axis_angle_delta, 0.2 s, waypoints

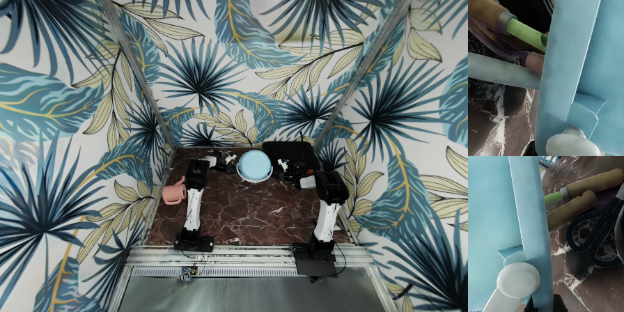R 412 -111 85, 21 96 -17, 45 -25 -86, 12. L 425 92 76, -7 -96 -25, -44 -20 88, 11. Camera -133 90 914, 64 4 -77, 6 -100 0

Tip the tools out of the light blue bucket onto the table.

right position: -3.8 1.2 -0.1; rotation: -0.30 0.95 0.07 6.3; gripper: 0.6
left position: -3.1 1.0 1.0; rotation: 0.54 0.68 0.50 6.3; gripper: 0.6
